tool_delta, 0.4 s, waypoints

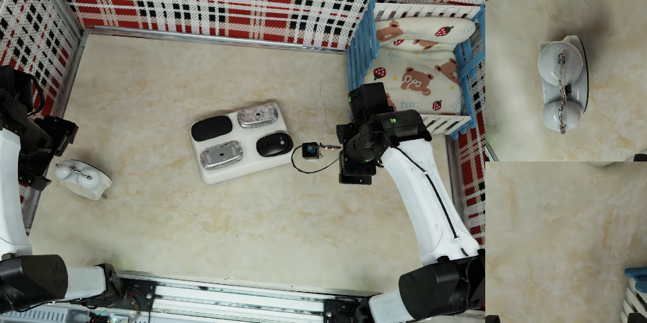R 248 753 280, -2 99 15, 2 -15 99, 76. L -376 695 254, -9 99 7, 36 -3 93, 86. Camera 919, 1 94 34, 100 -2 0

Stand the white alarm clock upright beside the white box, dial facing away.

R499502493497501501501 L500500500500500500501
